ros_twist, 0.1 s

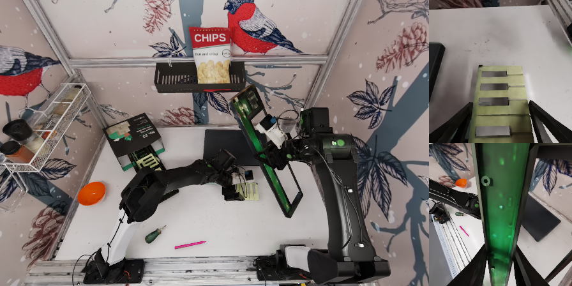R 265 -205 361, 46 61 -65, 77 -64 -6, 36. L 292 -173 62, -4 -68 -73, -100 7 -1, 84. Camera -131 -52 874, 65 -1 -76, -2 -100 0

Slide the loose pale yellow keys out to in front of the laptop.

right_twist: {linear: {x: 0.000, y: 0.000, z: 0.000}, angular: {x: 0.00, y: 0.00, z: 0.00}}
right_gripper: {position: 0.020}
left_twist: {linear: {x: 0.048, y: -0.070, z: -0.020}, angular: {x: 0.01, y: -0.03, z: 0.11}}
left_gripper: {position: 0.070}
